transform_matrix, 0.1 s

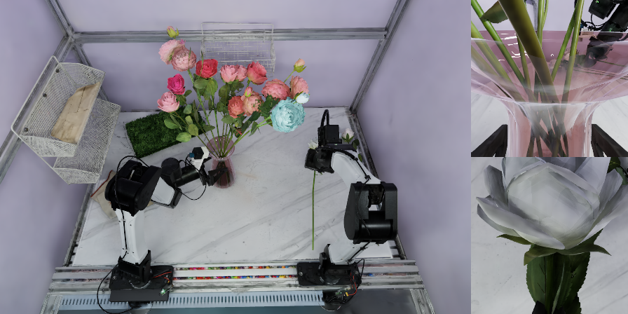R 371 -302 101, 43 3 -90, -24 -96 -15, 0. L 370 51 133, 42 -91 -1, -91 -42 1, 77. Camera -194 -6 994, 56 0 -83, -2 -100 -1
right matrix: 0.869 -0.245 0.430 0.371 -0.283 -0.959 0.027 -0.302 0.405 -0.145 -0.903 0.101; gripper: 0.000
left matrix: 0.010 -0.906 0.423 0.370 -0.007 -0.423 -0.906 0.051 1.000 0.006 -0.011 0.133; gripper: 0.077

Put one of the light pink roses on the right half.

right matrix: 0.873 -0.187 0.450 0.391 -0.216 -0.976 0.013 -0.326 0.436 -0.109 -0.893 0.099
left matrix: 0.010 -0.906 0.424 0.370 -0.007 -0.424 -0.906 0.051 1.000 0.006 -0.011 0.133; gripper: 0.069
